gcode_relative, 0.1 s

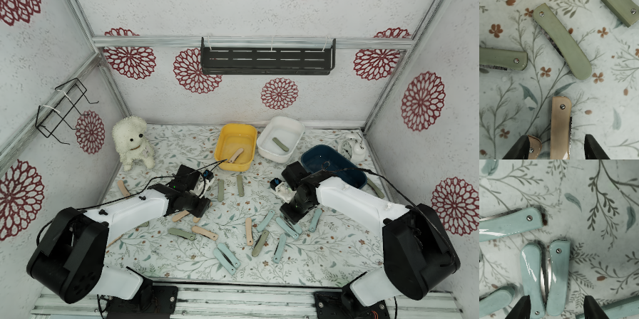R 259 -154 62, 14 9 -99, 67 -74 3, 46. L 297 161 51, 41 -23 -88, -53 -85 -2, 45. Camera -102 6 792, 63 3 -77, 3 -100 -1

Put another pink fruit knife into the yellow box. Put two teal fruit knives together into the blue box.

T1 G91 G1 X-2.5 Y-0.6 Z-2.4 A0.0 B0.2 C0.1 S46.3
T2 G91 G1 X-2.5 Y1.0 Z-0.6 A0.0 B0.0 C0.0 S46.1
